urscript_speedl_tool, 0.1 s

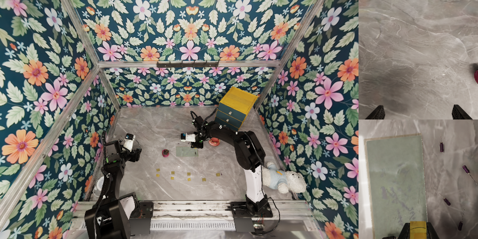R 79 864 472, -38 92 3, 8 0 100, 17. L -270 781 406, 19 66 73, 97 -1 -25, 69. Camera 906, -1 78 63, 100 1 0

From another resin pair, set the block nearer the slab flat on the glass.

speedl(in_tool([-0.006, 0.013, 0.026, 0.04, 0.01, -0.08]), a=5) # right
rq_move(255) # right
speedl(in_tool([0.000, 0.000, 0.000, 0.00, 0.00, 0.00]), a=5) # left
rq_move(62) # left
